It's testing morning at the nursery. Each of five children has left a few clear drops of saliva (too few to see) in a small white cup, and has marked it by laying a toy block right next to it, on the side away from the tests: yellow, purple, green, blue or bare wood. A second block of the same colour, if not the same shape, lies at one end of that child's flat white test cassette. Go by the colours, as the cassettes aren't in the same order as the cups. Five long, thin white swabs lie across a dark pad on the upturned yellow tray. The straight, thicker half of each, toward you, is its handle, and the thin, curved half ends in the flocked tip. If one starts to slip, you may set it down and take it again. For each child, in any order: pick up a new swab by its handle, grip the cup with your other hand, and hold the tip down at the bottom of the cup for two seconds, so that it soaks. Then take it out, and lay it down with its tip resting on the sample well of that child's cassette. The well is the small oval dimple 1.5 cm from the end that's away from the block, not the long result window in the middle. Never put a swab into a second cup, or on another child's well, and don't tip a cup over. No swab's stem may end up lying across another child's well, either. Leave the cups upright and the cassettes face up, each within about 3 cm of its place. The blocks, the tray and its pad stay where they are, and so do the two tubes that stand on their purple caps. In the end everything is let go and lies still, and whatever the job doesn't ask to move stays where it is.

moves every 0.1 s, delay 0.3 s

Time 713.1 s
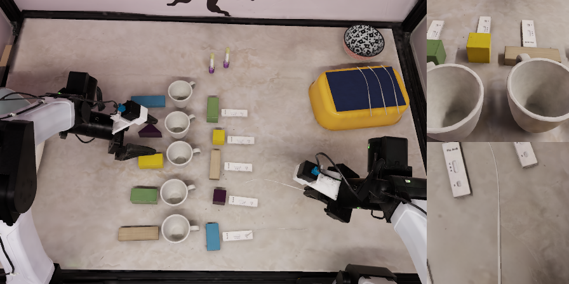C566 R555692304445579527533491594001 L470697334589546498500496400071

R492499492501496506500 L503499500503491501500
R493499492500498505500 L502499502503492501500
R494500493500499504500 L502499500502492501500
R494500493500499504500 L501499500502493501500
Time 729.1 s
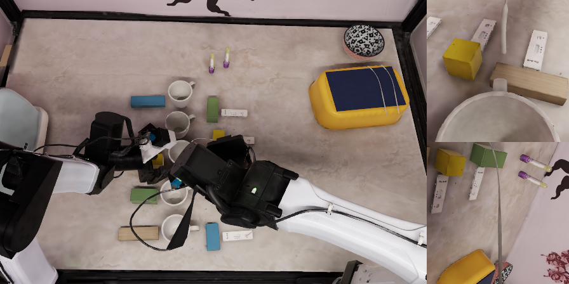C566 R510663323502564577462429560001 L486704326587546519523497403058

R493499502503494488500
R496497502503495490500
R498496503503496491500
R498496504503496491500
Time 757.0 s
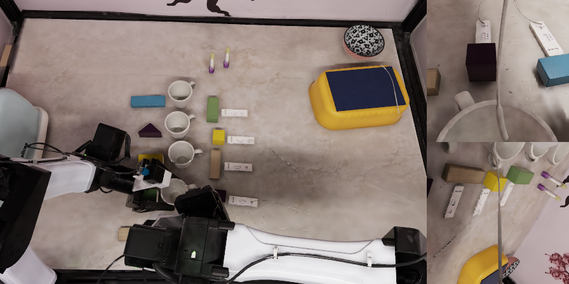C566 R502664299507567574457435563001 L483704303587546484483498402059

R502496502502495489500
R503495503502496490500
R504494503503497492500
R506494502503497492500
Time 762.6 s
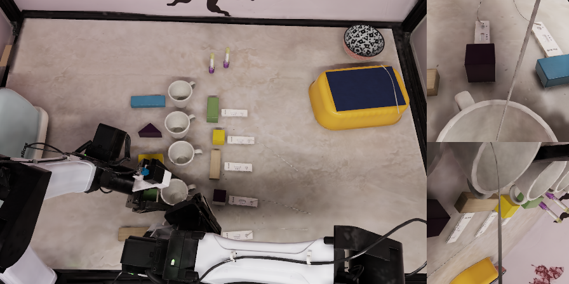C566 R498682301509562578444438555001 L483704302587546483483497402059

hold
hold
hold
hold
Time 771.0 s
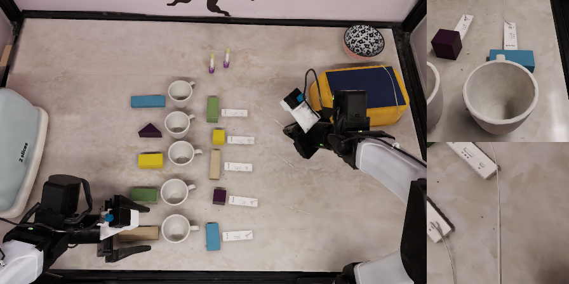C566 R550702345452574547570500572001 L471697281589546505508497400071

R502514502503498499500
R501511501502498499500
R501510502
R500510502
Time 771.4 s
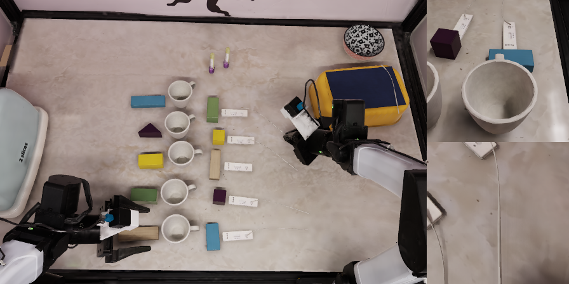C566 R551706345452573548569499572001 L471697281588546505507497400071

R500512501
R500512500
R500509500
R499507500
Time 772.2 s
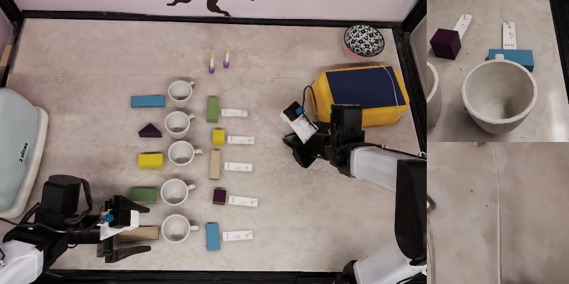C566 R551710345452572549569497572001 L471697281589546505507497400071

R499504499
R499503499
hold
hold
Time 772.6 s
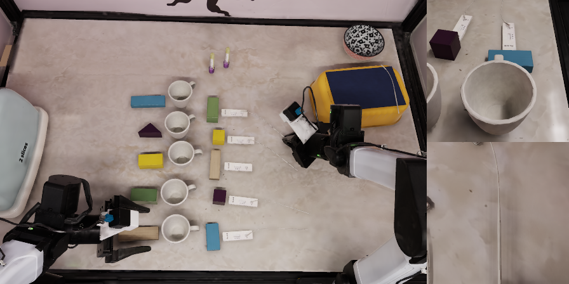C566 R551711345452572549569497572001 L471697281589546505507497400071

hold
R500500499500500500515
R500500500500500500515
R500500500500500500511
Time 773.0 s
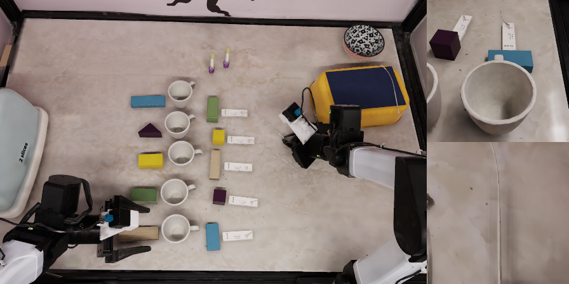C566 R551712345452573549568497573001 L471697281589546505507497400071

hold
hold
hold
hold
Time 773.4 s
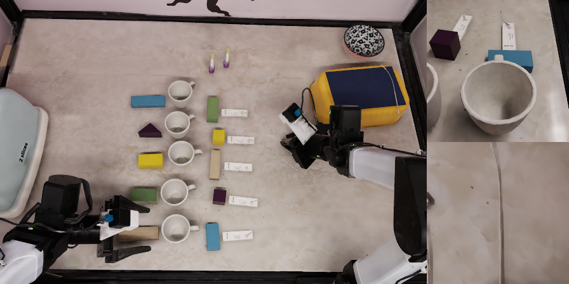C566 R551712345452573549568497573015 L471697281589546505507497400071

hold
R500495500
R500492500
R507481501500502500500
R515470502501504500500
R531457506502509500500
R545450510503512500500
R555450509502515500507
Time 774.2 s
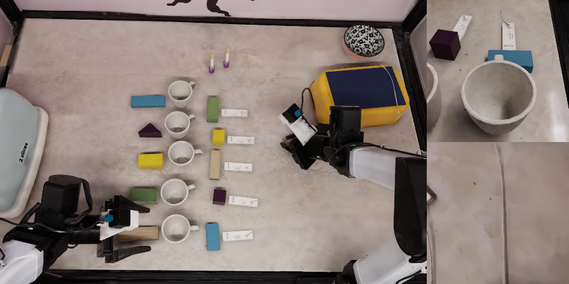C566 R552711344452574548569498572015 L471697281589546505507497400071

R558453505500515500507
R552463501499514501500
R545471499498513501500
R536478498498512501500
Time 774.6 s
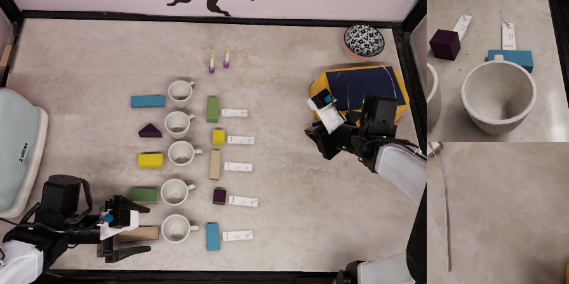C566 R570696348461571558580495560021 L471697281589546505507497400071

R536483500499514501500
R540484503501516500500
R537485504502515500500
R541485506502518499500
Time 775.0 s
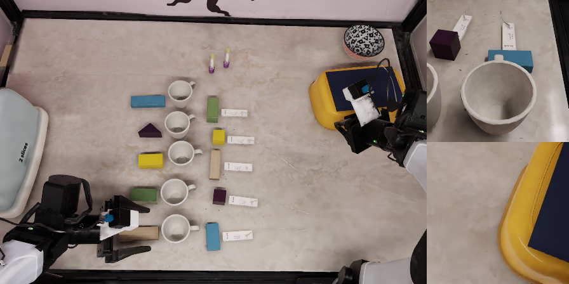C566 R582692349468572562587497549021 L471697281589546505507497400071

R545486508502520499500
R542487509503519498500
R546488511503520498500
R548490511502521498500
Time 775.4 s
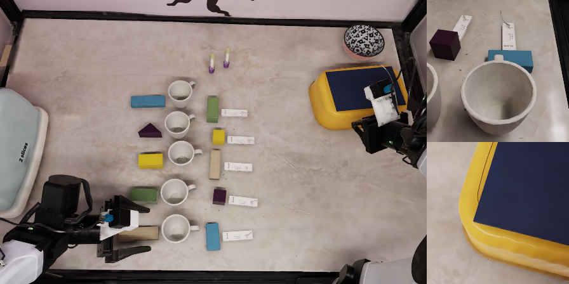C566 R593691348475572565593499537021 L471697281589546505507497400071

R545491510502519498500
R546493513502520498500
R543496514502519498500
R537495514502516498500
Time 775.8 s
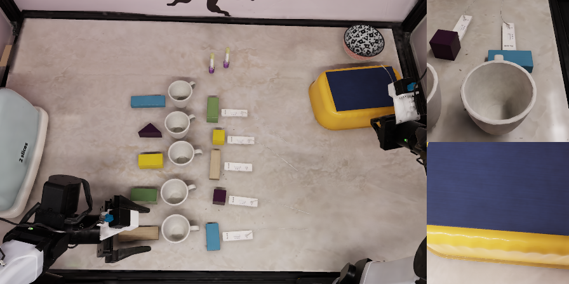C566 R607690350489571569598498518021 L471697281589546505507497400071

R529499516502513498500
R522499518503510497500
R519501519503508497500
R516498516503507497500
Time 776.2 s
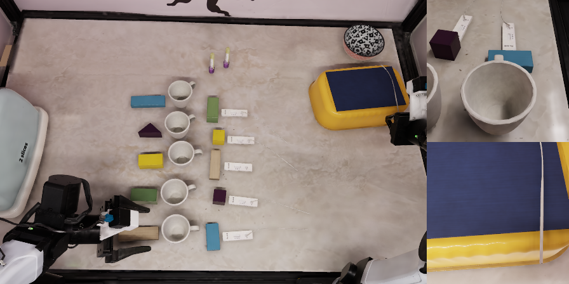C566 R615692352496572570600499506021 L471697281589546505507497400071

R514496515503506497500
R512495514503505497500
R510496514503504497500
R509498514502503497500
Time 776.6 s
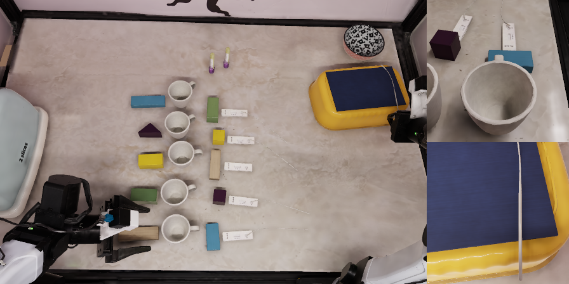C566 R618695354500572570600499502021 L471697281589546505507497400071

R508497513502503497500
R508496513502503497500
R507496512503503497500
R507495511503503497500
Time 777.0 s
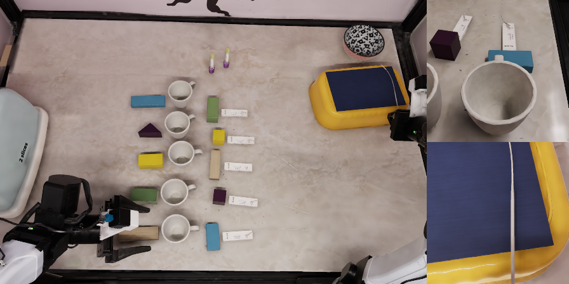C566 R619697356500571570600499501021 L471697281589546505507497400071

R507494509502503497500
R507493507502503498500
R506493507502503498500
R506493507502503498500
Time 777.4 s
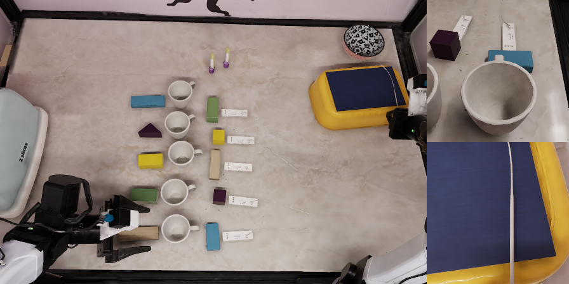C566 R620698358501571570600498501021 L471697281589546505507497400071

R506493506501503498500
R506494506501503498500
R504495504
R502499501
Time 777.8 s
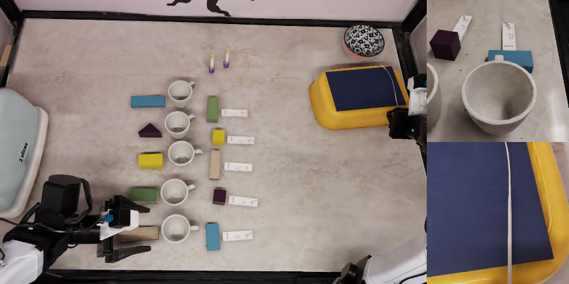C566 R620698358501570571600498500021 L471697281589546505507497400071

hold
hold
hold
hold
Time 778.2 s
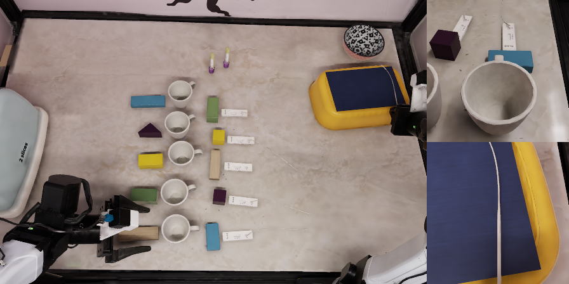C566 R621696360504570571600496498021 L471697281589546505507497400071

R499500500500500500479
R499500500500500500479
R499500500500500500493
hold
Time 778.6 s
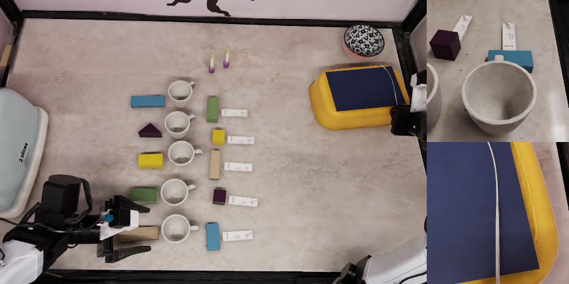C566 R621696360504570571600496497014 L471697281589546505507497400071

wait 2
R500495500 L502501500
R500490499 L503502500
R497480496500498499500 L506504501
R494470492500497497500 L508507501
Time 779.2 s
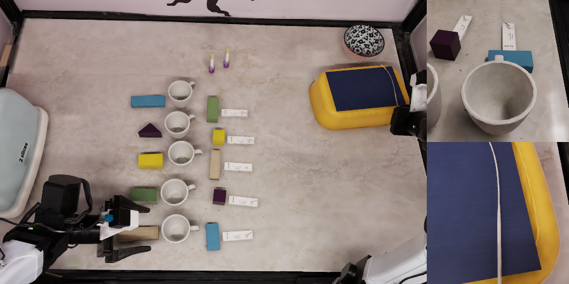C566 R621696360504570571600496498001 L471697281589546505507497400071

R484467482499492492500 L510510501
R476466474499488487500 L509512501499497502500
R479477476499489489500 L506510502500496502500
R476492469496488488500 L505509504500496502500
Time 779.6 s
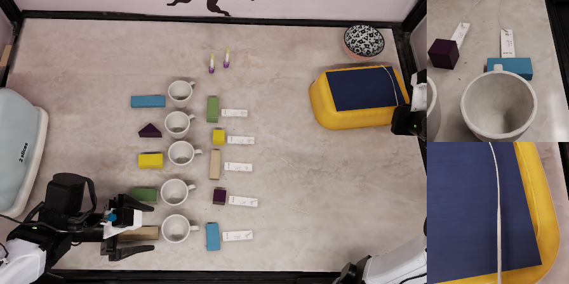C566 R620694359504571571600496498001 L473696281590544503504498400071

R474501465494487487500 L505510504500496502500
R474503465494488488500 L505511503499496502500
R472495466495486486500 L505511502500496502500
R472492467496485484500 L506509504500496501500
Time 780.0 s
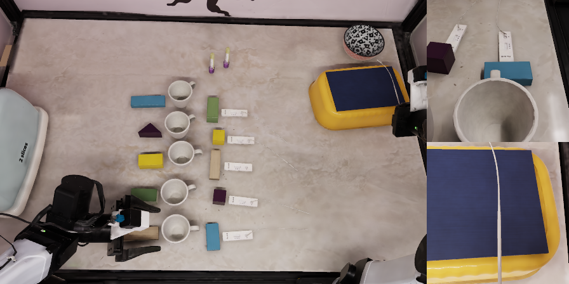C566 R613685352505570572598483510001 L477698281589545502504498400071

R475495469496487486500 L505509503500496501500
R473496466495487486500 L506509504501496501500
R472497465494486485500 L506508503501496501500
R474500468494488486500 L505507503501496501500
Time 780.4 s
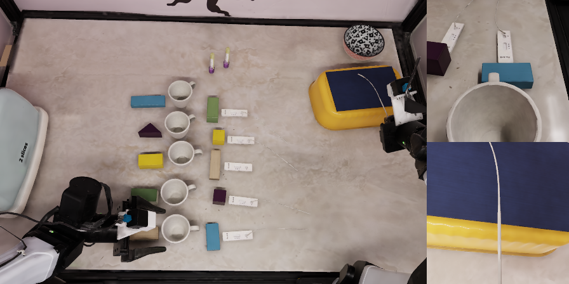C566 R604682344504570571592470524001 L479700281589545502504496400071

R473499467494487486500 L505507504501496501500
R473500465494487485500 L506508504501496501500
R476501468493489486500 L505508503501496502500
R474500467494489486500 L505506504502496501500
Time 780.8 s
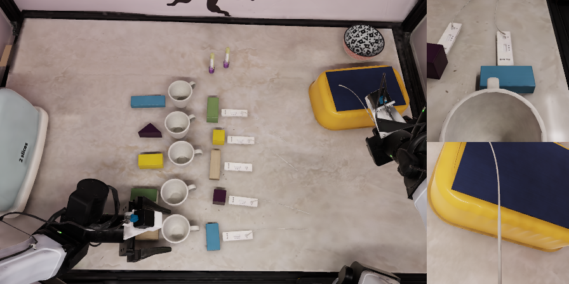C566 R595678338505570571584459535001 L482701282589545502504496400071

R474500467493489485500 L505505505502496501500
R478502468493491486500 L504507504501496501500
R478501467493490485500 L503505504501496501500
R478502466494490484500 L502503504502496501500
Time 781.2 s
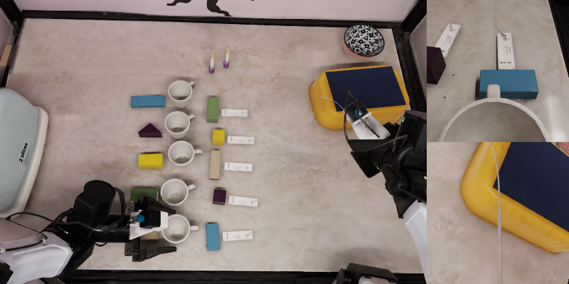C566 R584675331504571571572449547001 L484703282589545502504496400071

R482502470494492486500 L501502504502496501500
R482500469496491485500 L499503503501496501500
R483500468497491484500 L498503503501496501500
R485498471499493486500 L498503502501496501500
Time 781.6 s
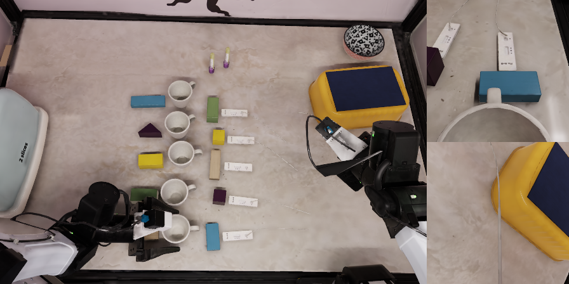C566 R574672325503572570559443557001 L486703282589545502504496400071

R486496471500493486500 L498504502500497501500
R486495472501493485500 L497504501
R489495476501494486500 L497504500
R487491476503494487500 L498502500
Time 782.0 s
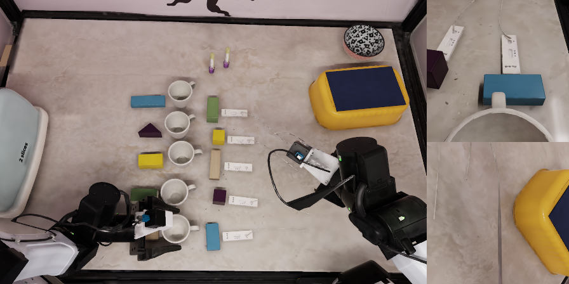C566 R563671317501572569541436566001 L486703282589545504505498400071

R487488477504495486500
R488489480504496487500
R488489481504496487500 L500500500500500500481
R488490481504496486500 L500500500500500500481
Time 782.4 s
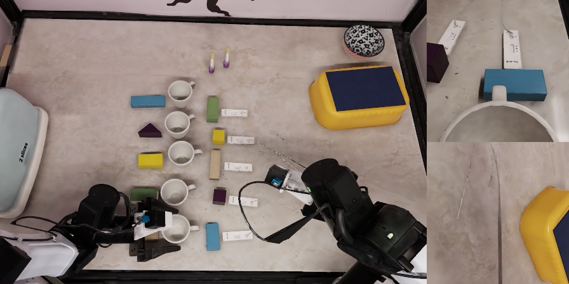C566 R554670309499571570523432569001 L486704282589546505507497400071

R490490482504496487500 L500500500500500500490
R488488482505495488500 L500500500500500500493
R487487482506495487500 L500500499500500500493
R489488485506495488500 L500500500500500500493
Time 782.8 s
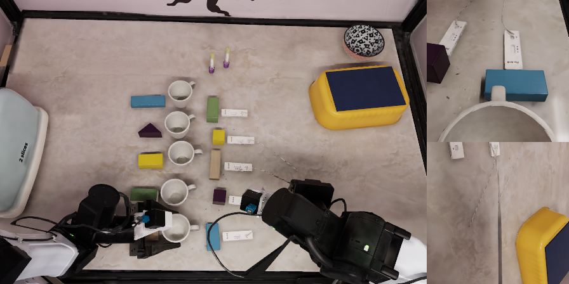C566 R541668301498570571502429570001 L486704282589546505507497400059

R486488485505494488500
R486487485506494487500
R488487487506494488500
R484488485506492488500
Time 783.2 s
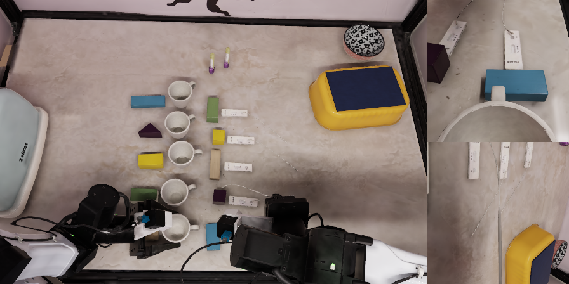C566 R533666295497569573489427568001 L486704282589546505507497400059

R485487485506492487500
R486487488505493488500
R483488488506491486500
R484489490506490485500
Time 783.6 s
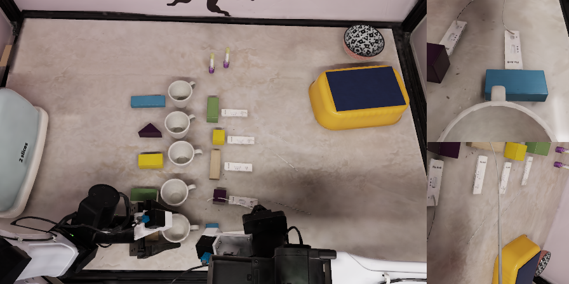C566 R522664289495567574474427564001 L486704282589546505507497400059

R487490491506491486500
R488494496505490484500
R491496500505489483500
R491497502505489483500
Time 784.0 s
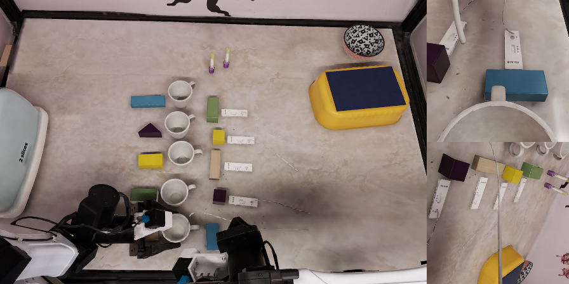C566 R514663284493566575463429560001 L486704282589546505507497400059

R495496502505490485500
R495496503505491487500
R496496503505492488500
R496497504505492489500
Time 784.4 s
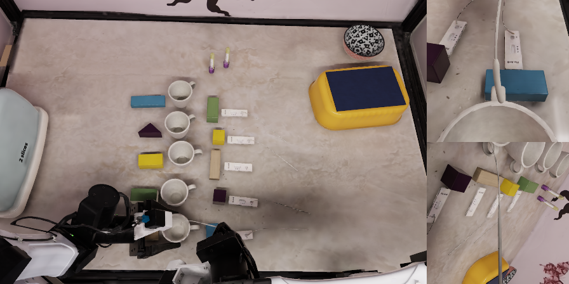C566 R508663282494566575451433555001 L486704282589546505507497400059

R496497504504493490500
R496497504504493490500
R498496504504494492500
R499496504504495492500
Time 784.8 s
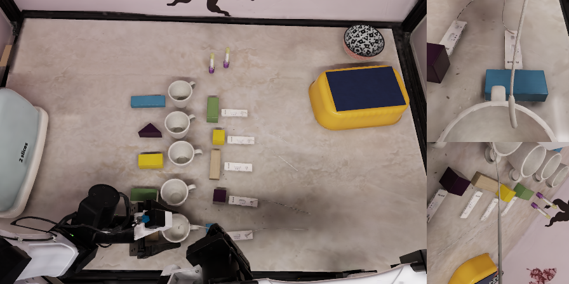C566 R505664282494566575442436551001 L486704282589546505507497400059

R500496504504495492500
R502496504504496493500
R503496504504497494500
R505495505504498495500
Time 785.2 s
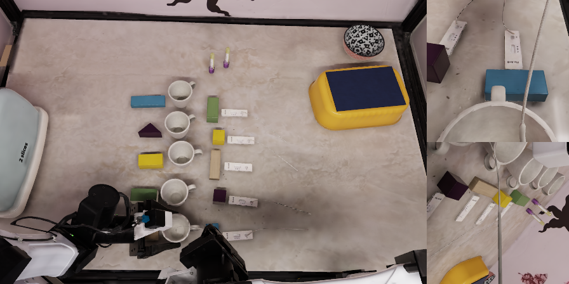C566 R502665281493566575438438548001 L486704282589546505507497400059

R505495505504499495500
R505495505504499495500
R506495505504499495500
R506495504503499495500
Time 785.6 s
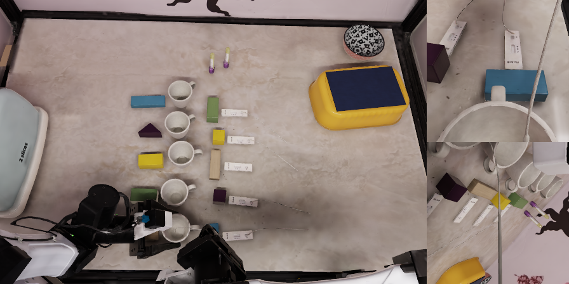C566 R502665281492566575436439547001 L486704282589546505507497400059

R505496503502499496500
R504497502501500497500
R503499501
R502500501
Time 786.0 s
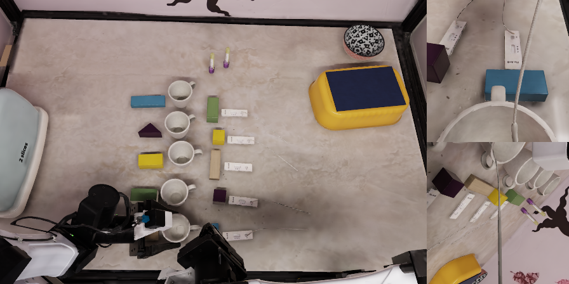C566 R502664282493564576434440545001 L486704282589546505507497400059

hold
hold
hold
R499504499
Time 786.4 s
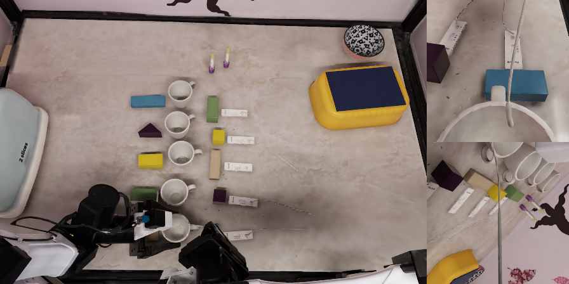C566 R503664282494564577432441544001 L486704282589546505507497400059

R499507500
R499508500
R498511500
R498514500
R499515500
R498515500
R498514500
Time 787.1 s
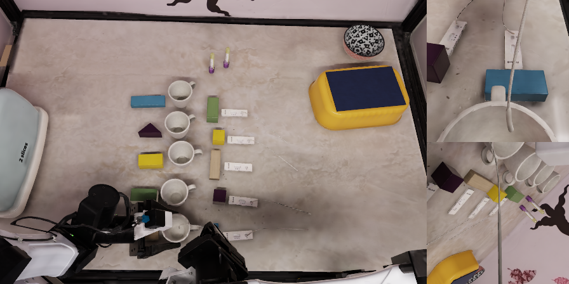C566 R502665282494564577432441544001 L486704282589546505507497400059

R498513500
R498514500
R498514500
R499514500
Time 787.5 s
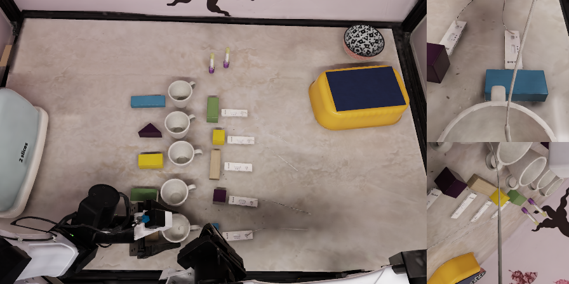C566 R502667282494564577432441544001 L486704282589546505507497400059

R499515500
R499515501
R498514501
R498514501
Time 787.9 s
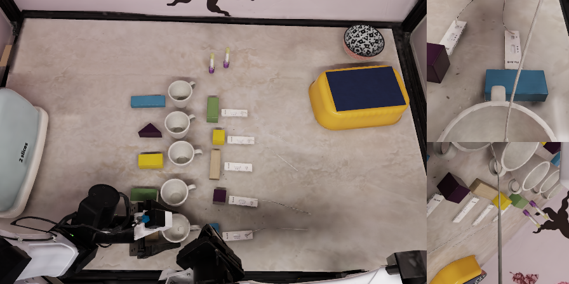C566 R502670282494564577432441544001 L486704282589546505507497400059

R498514501
R499514501
R500515501
R500515501
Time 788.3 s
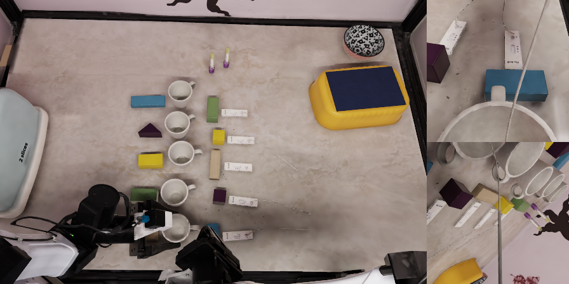C566 R501672282494564577432441544001 L486704282589546505507497400059

R500514501
R499514501
R499515502
R499514502
